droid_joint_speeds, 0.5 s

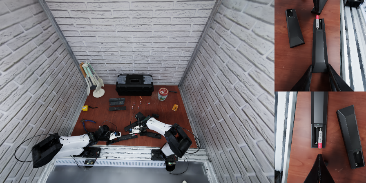R joints 43 84 43 -42 -16 -60, 153 -106 38, -10 29 -95, 97 23 -3, 0. L joints -48 65 7 9 20 22, 109 81 14, 13 -70 -71, -98 -19 0, 40. Camera -112 -102 932, 63 2 -77, 3 -100 -1

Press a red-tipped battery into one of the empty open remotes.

[0.12, 0.07, 0.04, 0.06, 0.02, 0.12, 1.00, 0.00, 0.00, 0.00, 0.00, 0.00, 0.00, 0.68]
